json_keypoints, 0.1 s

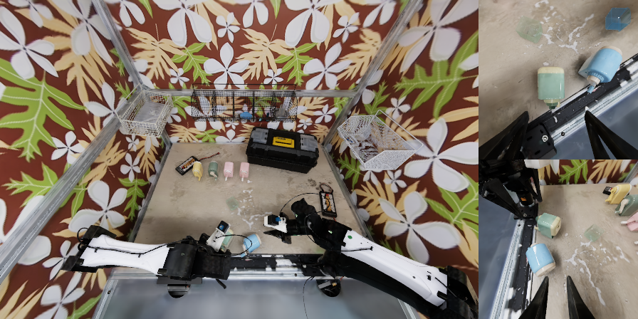R 118 -52 131, 8 81 -58, 100 -10 1, 26. L 59 142 117, 40 -27 -87, -52 -85 2, 81. Camera -44 63 795, 63 0 -78, 0 -100 0
{"right": {"points": [108.3, -149.1, 200.2, 95.2, -49.5, 130.6, 140.9, -53.9, 130.9]}, "left": {"points": [10.7, 175.0, 221.8, 32.6, 99.3, 118.2, 85.5, 185.3, 115.7]}}

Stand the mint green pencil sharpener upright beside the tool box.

{"right": {"points": [108.3, -149.0, 200.4, 95.3, -49.5, 130.6, 140.7, -53.9, 130.9]}, "left": {"points": [10.3, 181.7, 219.8, 35.5, 108.4, 115.2, 86.6, 195.2, 115.2]}}
